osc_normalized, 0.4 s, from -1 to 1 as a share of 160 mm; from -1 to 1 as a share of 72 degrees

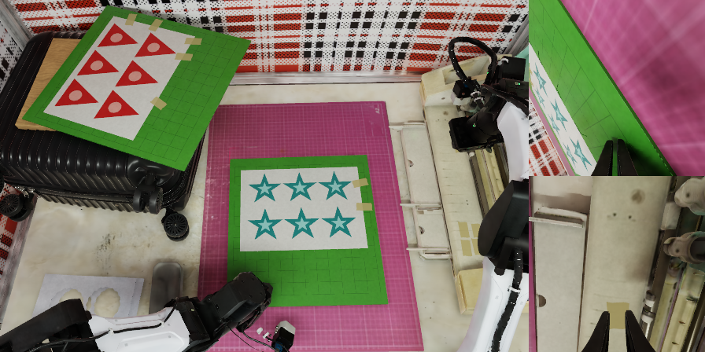R 515 -408 81, 24 2 -97, 16 -99 1, 17. L 206 19 18, 46 -47 -75, -53 53 -66, 3. Camera 9 -13 902, 46 4 -89, 1 -100 -4

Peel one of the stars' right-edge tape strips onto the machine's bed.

[-0.012, -0.004, -0.103, 0.002, 0.009, -0.009, 0.35, 0.003, 0.004, 0.000, 0.000, 0.000, 0.000, 0.94]
